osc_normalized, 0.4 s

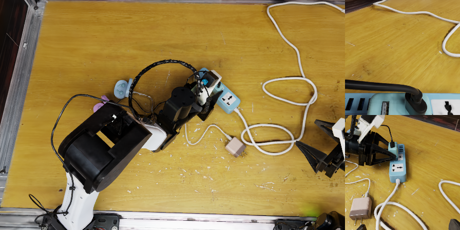R 228 -257 159, 67 66 -34, 70 -71 -1, 73. L 391 -47 50, 67 -67 -32, -71 -71 0, 40. Camera 49 59 793, 33 2 -95, 3 -100 -1

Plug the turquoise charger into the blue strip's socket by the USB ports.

[0.000, 0.000, 0.000, 0.000, 0.000, 0.000, -0.53, 0.001, 0.000, 0.000, 0.000, 0.000, 0.000, 0.37]
